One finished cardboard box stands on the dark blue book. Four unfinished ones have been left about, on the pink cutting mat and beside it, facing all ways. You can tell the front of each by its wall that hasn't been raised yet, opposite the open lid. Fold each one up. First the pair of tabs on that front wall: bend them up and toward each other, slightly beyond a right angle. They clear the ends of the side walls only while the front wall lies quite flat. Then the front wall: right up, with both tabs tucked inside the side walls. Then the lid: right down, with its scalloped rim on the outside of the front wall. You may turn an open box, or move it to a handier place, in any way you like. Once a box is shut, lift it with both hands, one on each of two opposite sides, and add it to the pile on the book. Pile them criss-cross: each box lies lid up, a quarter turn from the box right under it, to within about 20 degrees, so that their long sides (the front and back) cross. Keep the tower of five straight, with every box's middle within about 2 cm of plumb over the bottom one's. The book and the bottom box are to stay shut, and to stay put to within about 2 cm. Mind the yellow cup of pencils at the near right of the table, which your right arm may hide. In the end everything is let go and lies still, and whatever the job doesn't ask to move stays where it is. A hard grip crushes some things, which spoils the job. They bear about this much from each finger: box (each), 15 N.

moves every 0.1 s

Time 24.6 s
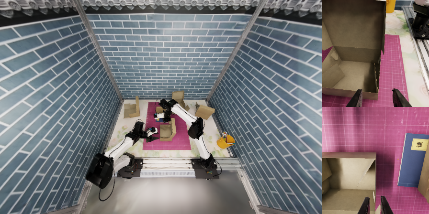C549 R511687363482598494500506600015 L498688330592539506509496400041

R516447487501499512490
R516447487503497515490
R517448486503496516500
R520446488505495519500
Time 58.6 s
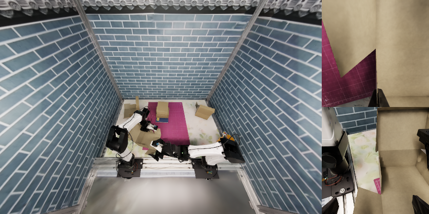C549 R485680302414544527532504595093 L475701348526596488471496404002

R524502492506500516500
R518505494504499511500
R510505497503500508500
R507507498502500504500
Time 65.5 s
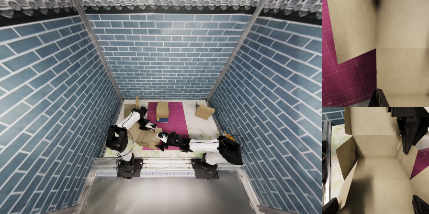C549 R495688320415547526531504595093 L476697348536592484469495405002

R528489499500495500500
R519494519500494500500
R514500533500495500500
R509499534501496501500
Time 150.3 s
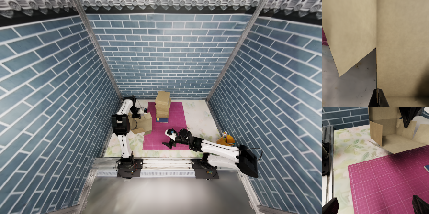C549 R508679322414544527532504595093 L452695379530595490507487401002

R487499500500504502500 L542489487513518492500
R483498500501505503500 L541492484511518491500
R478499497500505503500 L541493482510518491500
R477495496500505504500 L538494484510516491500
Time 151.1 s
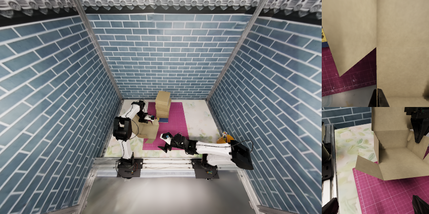C549 R500683317415544529534503594093 L469699368533593487479494403002

R488491499500501504500 L515491492505506494500
R488494496500500502500 L514492490504505494500
R489495495 L513491490503505494500
R489495496500500502500 L512490491503504494500
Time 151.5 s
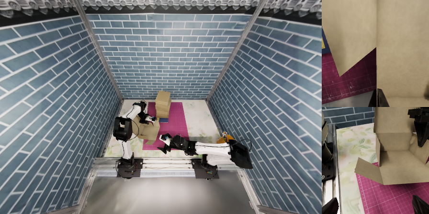C549 R498684315415545528533503594093 L471700366533593485475493403002

R490495498500500502500 L512490491503504494500
R490496498499500502500 L512491489503504495500
R490496498499500502500 L512490490503504495500
R491494499 L510489493504503494500
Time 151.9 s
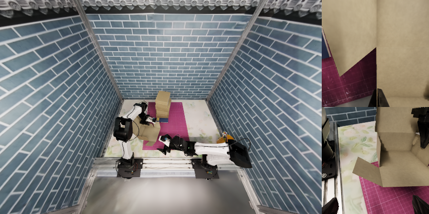C549 R498685313415546527532503595093 L473701364532593483473491404002

R491493501 L508488496504502494500
R492492502 L507489497504502494500
R492492502 L507488498504502494500
R492491502 L507488498504502494500
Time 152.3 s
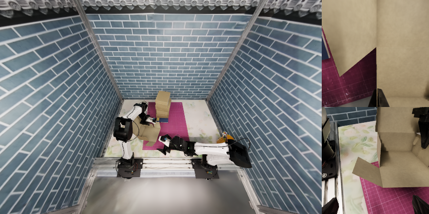C549 R497685313415546527532503595093 L473701363532593483472492404002

R492492502 L507488498504501494500
R493492502 L506489498504501495500
R496494501 L504493499502501497500
R498496501 L502498500
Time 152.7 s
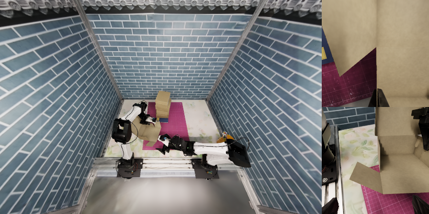C549 R496683314415544527532504595093 L475697363536592486471497404002

L501502500
L500502500
L500502500
L500502500
L500502500
L500502500
L499502500
L499502500
L499502500
R486502502501499501500 L499502500
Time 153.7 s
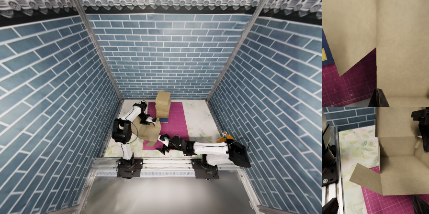C549 R495683314414544527532504595093 L475697363537592486470497405002

R471503505502499504500
R459503507503499506500
R465499505504499507500
R484505505503498505500
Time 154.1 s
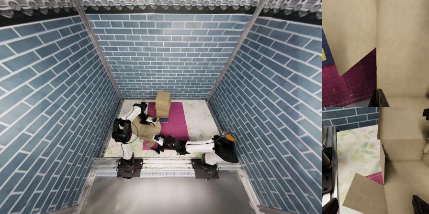C549 R485687316414543527532504595093 L475698363537592485470496405002

R501514507503497503500
R510525507501497500500
R517535511500496495500
R520536513499496493500
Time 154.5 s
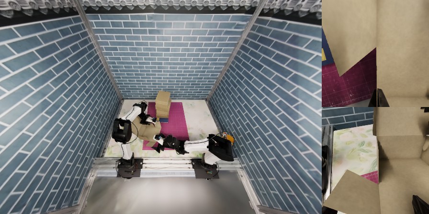C549 R487693319414543527532504595093 L475698363537592485470496405002

R514510517499496494500
R508491519500496496500
R504487511500495496500
R502479515501495499500
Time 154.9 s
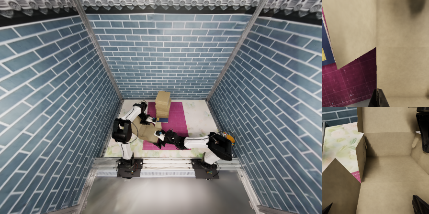C549 R488692327415545527532504595093 L475698363537592485470496405002

R505478519501495500500
R509488523500497499500
R512496522500497498500
R523500501499495497500
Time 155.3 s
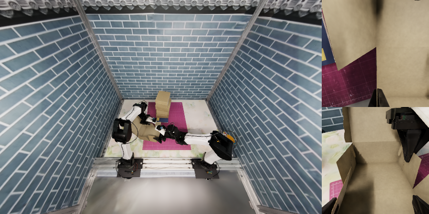C549 R490688336415544528533504594093 L475698363537592485470496405002

R532499485499494496500
R539496474499493497500
R534497492500493498500
R526502514500494498500
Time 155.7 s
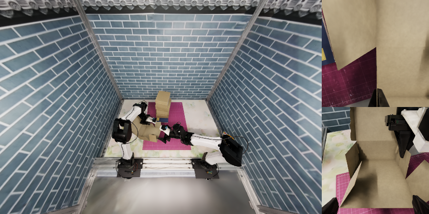C549 R499683335413543526530503595093 L475698363536592485470496405002

R521509530499494498500
R512509518499494498500
R507505517500494499500
R506503521501496499500
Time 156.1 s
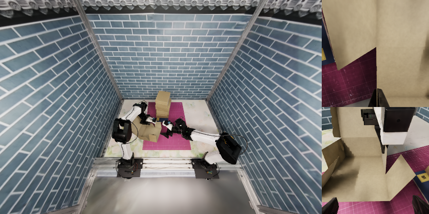C549 R504684345414543526530503595093 L475698363536592485470496405002

R508503531501497500500
R510505528
R493508518501499500500
R475508511502500502500
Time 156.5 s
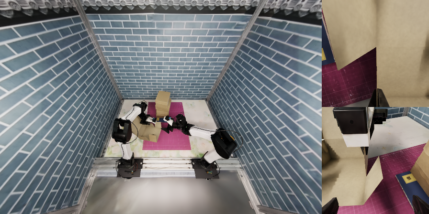C549 R505685356415543529533502594093 L475698363536592485470496405002

R468507509503500503500
R480517500501501501500
R495525493499502499500
R503528489498502498500
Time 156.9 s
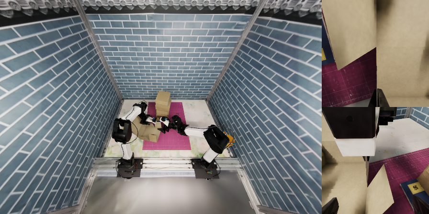C549 R498689357414542530533501594093 L475698363536592485470496405002

R502521477495502496500
R498510469493502495500
R491495462495502497500
R490487459497501498500
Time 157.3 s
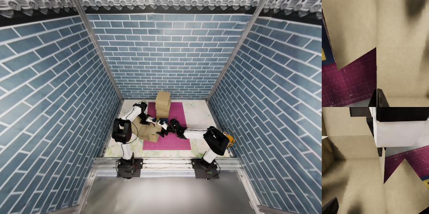C549 R494691348415545528533503594093 L475698363536592485470496405002

R496491471498502499500
R501502474497501497500
R504510475497500496500
R520504477498499497500
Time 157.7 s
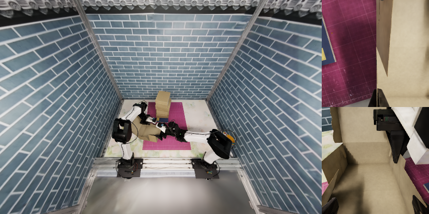C549 R491688341415544528532502595093 L475698363536592485470496405002

R532494479499498499500
R539486485500498501500
R529502484503499504460
R520525480504500506460
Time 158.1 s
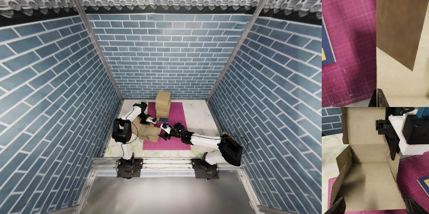C549 R500683337413539530533502594065 L475698363536592485470496405002

R513548478501500502465
R508548483500500500486
R504538490501501502492
R503520495502501503500
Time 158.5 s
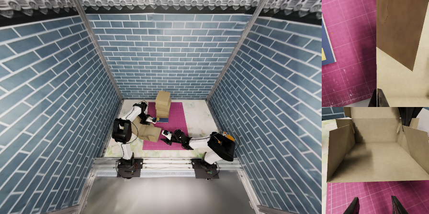C549 R503701331414543529533502594041 L475698363536592485470496405002

R491516499500501501500
R477512505499500499500
R470515507498500498500
R480497504497500496500
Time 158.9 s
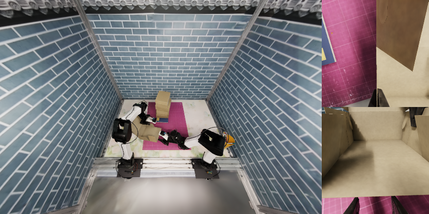C549 R496705333415544528532503595041 L475698363536592485470496405002

R494480498496500494500
R492469499497500495500
R485466501498500497500
R485480501497500497500
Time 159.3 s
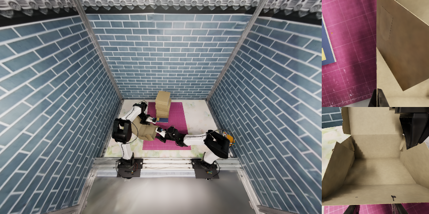C549 R489692335414543529532502595041 L475698363536592485470496405002

R481497502496500496500
R475504505497500496500
R479508504497500496500
R481511503498500496500
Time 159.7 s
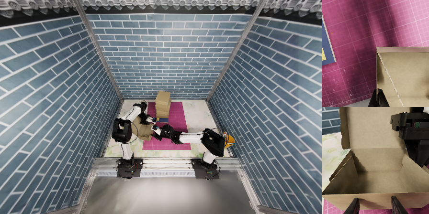C549 R481689337414543528532502595041 L475698363536592485470496405002

R482512503498500497500
R485512502498500497500
R492512499498499497500
R514507494498500497500
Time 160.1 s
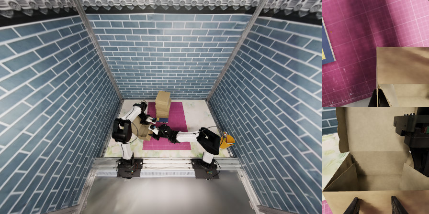C549 R476691339414543528532502595041 L474698363535592485470496405002

R530502491497500496500 L502499500
R536501490497500496500 L502499500
R538496480498500497500 L502499500
R536494474
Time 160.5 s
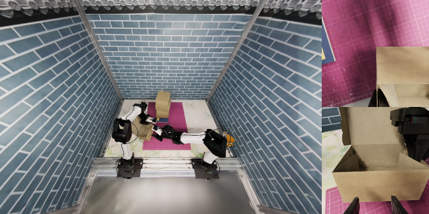C549 R484689336415545528533503594041 L474698363535592485470496405002

R538500466498501497500
R528504474498501496500
R528504474497501496500 L502495492501503501500
R533507474497502495500 L504491483503508503500
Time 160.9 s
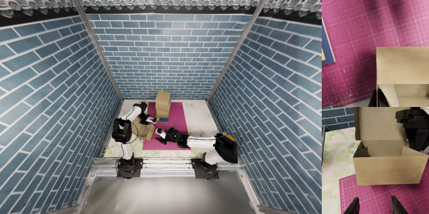C549 R492686328415545529533503594041 L475698362536592484470496405002

R542509468497502494500 L504487475504511505500
R532508475497501495500 L501487478504510505500
R532508477497502495500 L500485478506511507500
R535512476497503493500 L501486478508513508500
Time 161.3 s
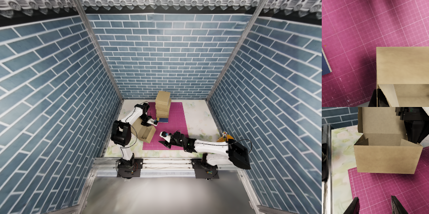C549 R500684320416546529534503594041 L478695356532593483461497408002

R542514469497502492500 L504486474509515509500
R533512478497502493500 L501488479507512508500
R528505479498501496500 L502490484508511507500
R525501477499499498500 L504493487508512507500
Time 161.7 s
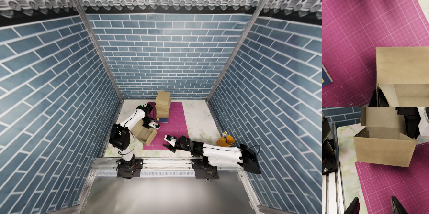C549 R508681312416545529534503594041 L482691350526595484450499413002

R526494469500497501500 L508493486510514506500
R521496477 L506493488509512505500
R515507488 L512493493510514504500
R511519497498502494500 L518494499511515503500
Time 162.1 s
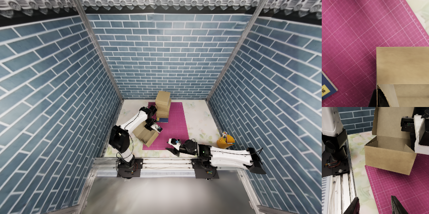C549 R512674305412539527530503595041 L487690345521597486439502421002

R509522500498501493500 L521495503512516503500
R508519499499501495500 L523496506511514501500
R507518499499500495500 L519498509509511501500
R507517499499500495500 L515501509507508501500
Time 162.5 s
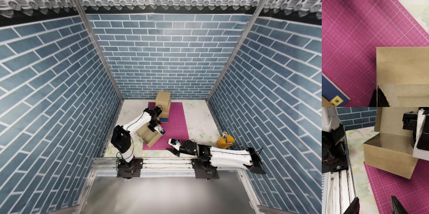C549 R513677305414542527531503595041 L494690343519597487430505429002

R505512499499500497500 L513500509507507501500
R503506499 L511499508507506501500
R502502499 L510498509507506501500
L509498509507506501500
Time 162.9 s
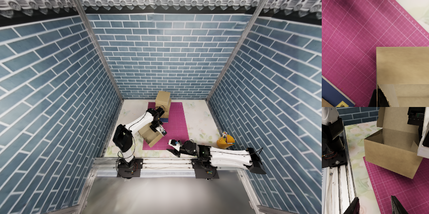C549 R514679305415544527531503595041 L498690343518597487426505433002

L509499509506505501500
L509499508506505501500
L506498508506504501500
L503498508506503500500
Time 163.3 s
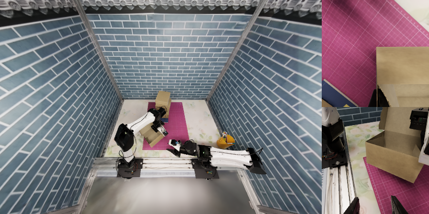C549 R514679305414544527531503595041 L500691342518598487424505435002

L501497509506503500500
L501497509506503500500
L501497509506502500500
L500497509506502500500
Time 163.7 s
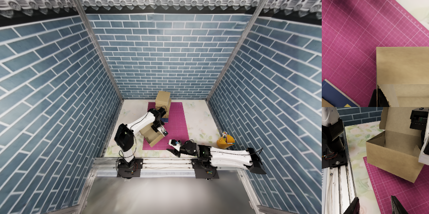C549 R514679305414544527531503595041 L500691343517598488424506435002

L501497508505502500500
L500497506504501500500
L500498504
L500499501
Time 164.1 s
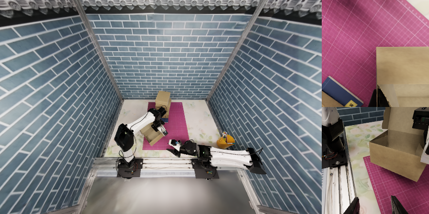C549 R514679305414544527531503595041 L500690345517598491423508437002

hold
hold
hold
hold
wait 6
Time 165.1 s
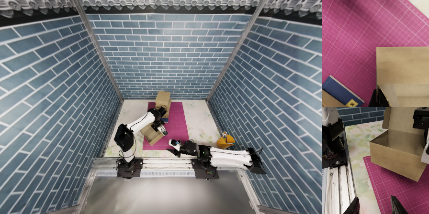C549 R514679305414544527531503595041 L500690345517598492423508437002

hold
hold
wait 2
L507506504502505504500
L515511508504510507500
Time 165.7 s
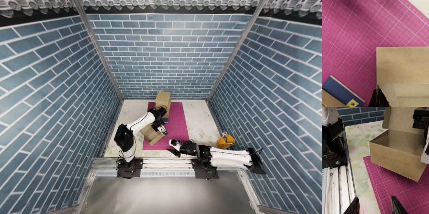C549 R514679305414544527531503595041 L501690345516598493422508438002

L526519511505514510500
L533526515504516512500
L522523512503512510500
L521523510503511510500
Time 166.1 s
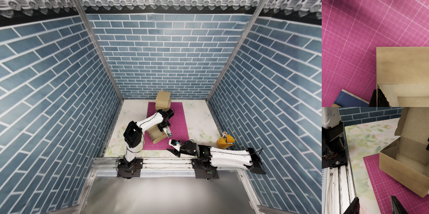C549 R514679305414544527531503595041 L511696347507600494413503451002

L522523508504512510500
L520519509503510508500
L521524505502511508500
L520525504502510508500
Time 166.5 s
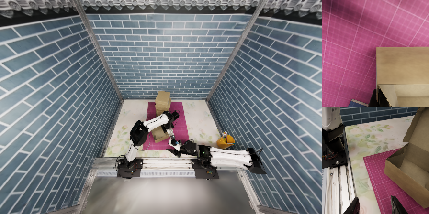C549 R514679305414544527531503595041 L519701347501600497408499460002

L516526505502507505500
L510528504501504503500
L501525503500502503500
L497525503499501504500
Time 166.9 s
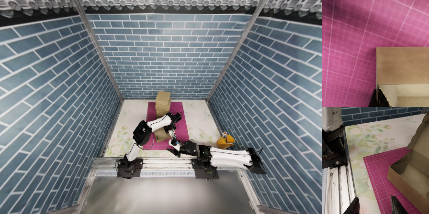C549 R514679305414544527531503595041 L522706347500600498407499464002

L496522502499501504507
L496519503499501504507
L496516502499501504505
L496515503499501504500
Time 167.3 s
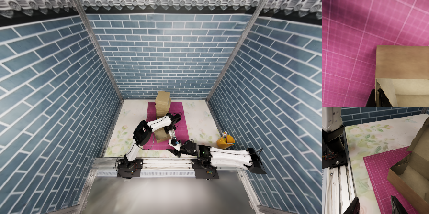C549 R514679305414544527531503595041 L522707347500600498407499464007

L496515503499501504500
L496515503499501504500
L492502498497501506500
L489486493496501507500
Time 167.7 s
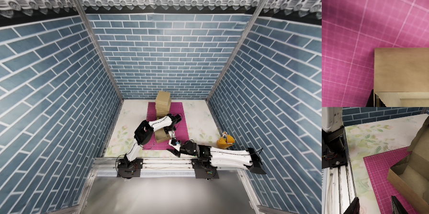C549 R514679305414544527531503595041 L521710347496600496406495465007

L493466493496499505509
L499453495498498502509
L499460495498498501505
L493463496497494497500
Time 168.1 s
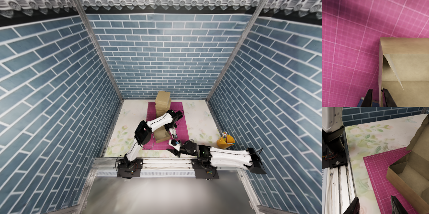C549 R514679305414544527531503595041 L522698348496600497406495465016

L489463497496489494500
L492458499496488490500
L489446500497485485500
L485439498497484483500
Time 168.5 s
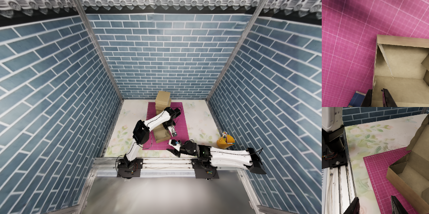C549 R514679305414544527531503595041 L519691349502600494410499456016

L481437494496484483500
L477443491493485484490
L474449490491486485490
L473453490489487486500
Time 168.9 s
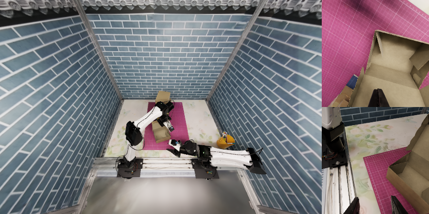C549 R514679305414544527531503595041 L511677350516598491418508443002

L472455497491488485500
L473456504493489483500
L475459507495491483500
L477467514497492483500
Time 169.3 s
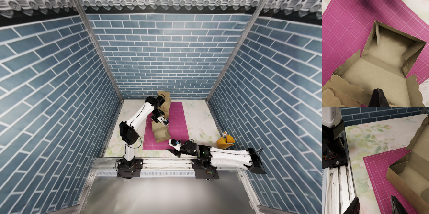C549 R514679305414544527531503595041 L501669354528595487428512431002

L479475518498492484500
L479481523499491485500
L486483519500493487500
R501498501501496496500 L490493520500492488500
